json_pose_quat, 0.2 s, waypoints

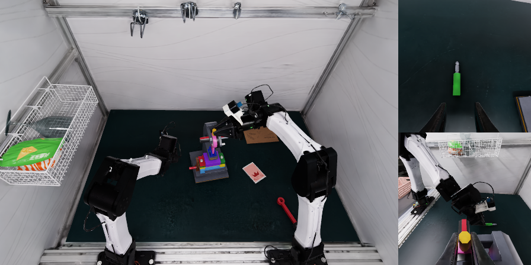R 383 -18 281, -18 96 -19, 98 18 -2, 16. L 441 194 51, 70 6 -71, 11 -99 3, 39. Camera -121 56 877, 64 -1 -77, -1 -100 1
{"right": {"position": [0.383, -0.018, 0.281], "rotation": [0.493, -0.500, -0.589, -0.401], "gripper": 0.016}, "left": {"position": [0.441, 0.194, 0.051], "rotation": [0.008, -0.923, -0.058, -0.382], "gripper": 0.039}}

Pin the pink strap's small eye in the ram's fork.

{"right": {"rotation": [0.492, -0.499, -0.589, -0.402], "gripper": 0.015}, "left": {"position": [0.439, 0.201, 0.048], "rotation": [0.026, -0.922, -0.063, -0.382], "gripper": 0.040}}
